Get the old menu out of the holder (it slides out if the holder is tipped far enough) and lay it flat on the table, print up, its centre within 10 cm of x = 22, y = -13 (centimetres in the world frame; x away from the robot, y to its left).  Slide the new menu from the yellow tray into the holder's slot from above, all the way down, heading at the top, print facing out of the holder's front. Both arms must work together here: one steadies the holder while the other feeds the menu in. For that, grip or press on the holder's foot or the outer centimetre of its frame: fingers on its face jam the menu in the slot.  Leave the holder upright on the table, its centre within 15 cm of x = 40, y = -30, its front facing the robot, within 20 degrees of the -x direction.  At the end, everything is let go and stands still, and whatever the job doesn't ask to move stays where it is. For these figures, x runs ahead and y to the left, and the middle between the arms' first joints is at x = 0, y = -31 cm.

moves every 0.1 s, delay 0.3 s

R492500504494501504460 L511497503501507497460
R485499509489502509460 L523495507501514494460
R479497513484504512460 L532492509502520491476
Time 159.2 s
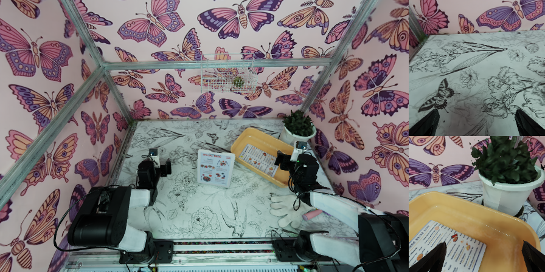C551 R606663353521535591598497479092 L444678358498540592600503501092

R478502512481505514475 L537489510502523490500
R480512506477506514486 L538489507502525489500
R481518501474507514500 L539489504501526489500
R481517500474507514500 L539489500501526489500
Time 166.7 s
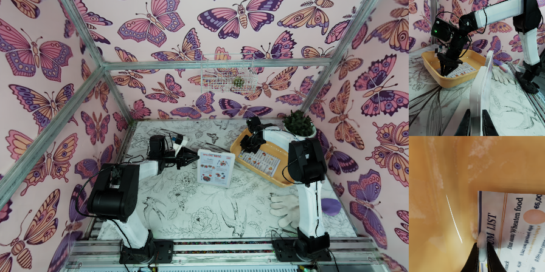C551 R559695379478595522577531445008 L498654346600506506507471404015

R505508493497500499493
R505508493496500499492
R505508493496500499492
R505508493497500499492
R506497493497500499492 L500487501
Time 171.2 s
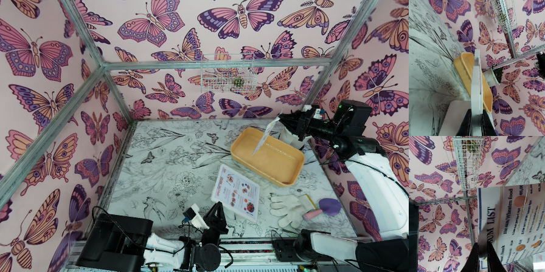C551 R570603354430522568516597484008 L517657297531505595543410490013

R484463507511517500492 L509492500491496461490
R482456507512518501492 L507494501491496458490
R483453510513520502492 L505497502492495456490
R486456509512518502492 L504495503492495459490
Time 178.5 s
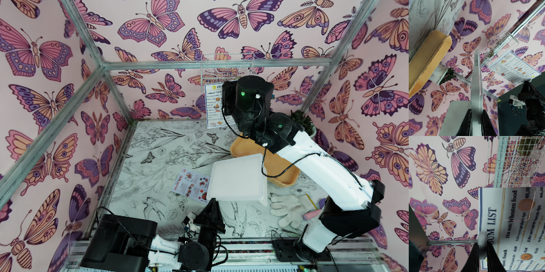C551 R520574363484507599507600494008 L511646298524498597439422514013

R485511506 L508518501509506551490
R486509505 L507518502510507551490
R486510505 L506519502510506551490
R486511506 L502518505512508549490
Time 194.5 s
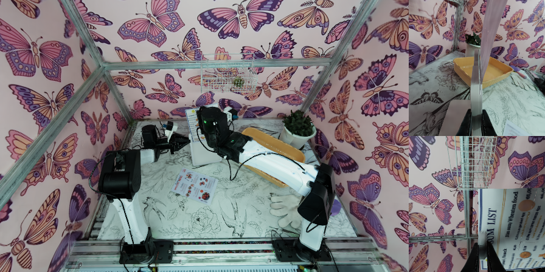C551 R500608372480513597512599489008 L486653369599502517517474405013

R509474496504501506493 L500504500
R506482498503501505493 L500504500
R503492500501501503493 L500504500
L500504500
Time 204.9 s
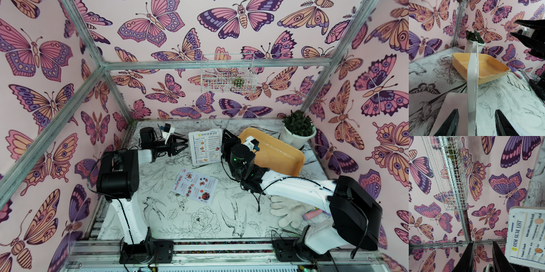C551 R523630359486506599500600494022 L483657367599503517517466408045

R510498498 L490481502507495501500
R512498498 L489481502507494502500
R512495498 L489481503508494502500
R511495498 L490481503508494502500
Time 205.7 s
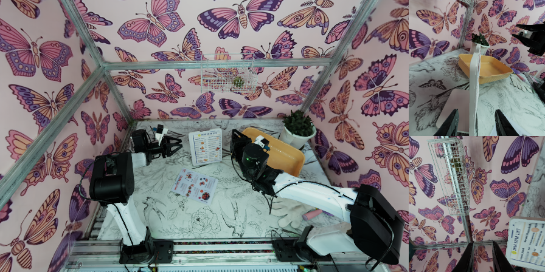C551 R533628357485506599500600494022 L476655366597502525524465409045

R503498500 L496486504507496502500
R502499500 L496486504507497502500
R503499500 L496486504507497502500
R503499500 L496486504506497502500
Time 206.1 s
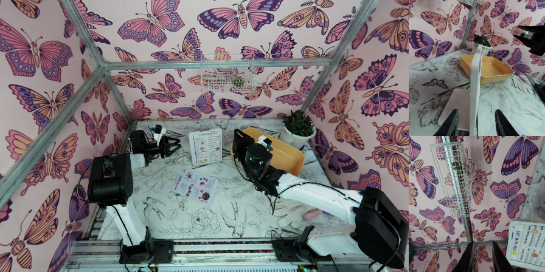C551 R535628357485506599500600494022 L474654366596503527526465410045

R503498500 L497488503506497502500
R502498499 L498491503505498501500
L499496502503499501500
hold
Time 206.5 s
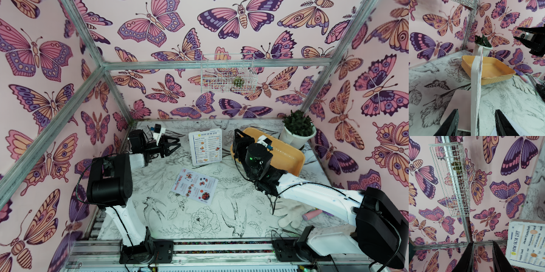C551 R535628357485506599500600494022 L474652366596503528528467410045

hold
hold
hold
hold
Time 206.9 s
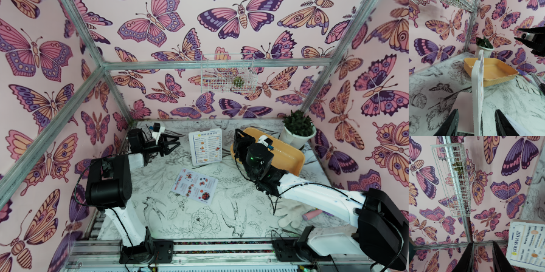C551 R535627357485506599501600494022 L473651367595503530529471409045

hold
hold
hold
hold
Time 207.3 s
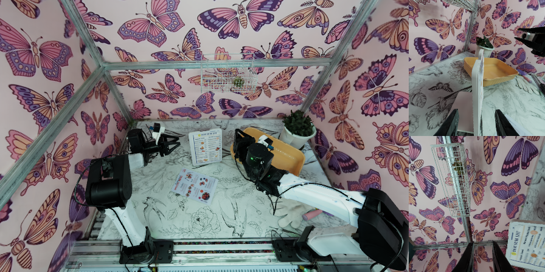C551 R535627357485506599501600494022 L473651367595503530529470409045

hold
hold
hold
hold
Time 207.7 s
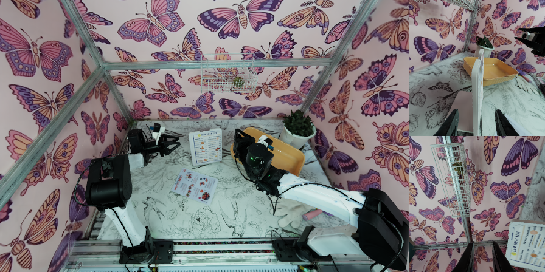C551 R535627357485506599501600494022 L473651367595503530529470409045

hold
hold
hold
hold
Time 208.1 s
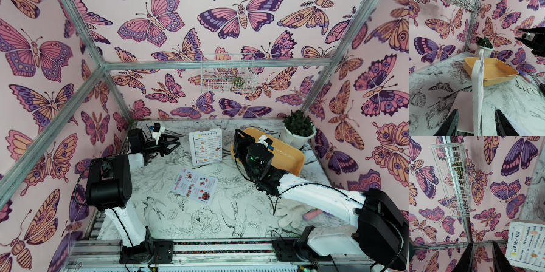C551 R535627357485506599501600494022 L473651367595503530529470409045

hold
hold
hold
hold
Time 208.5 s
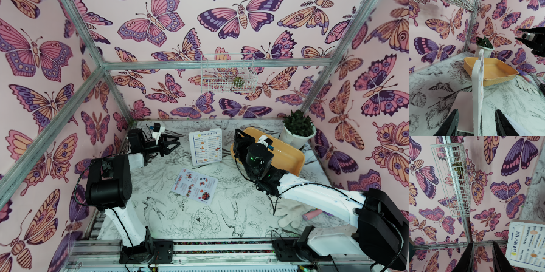C551 R535627357485506599501600494022 L473651367595503530529470409045

done
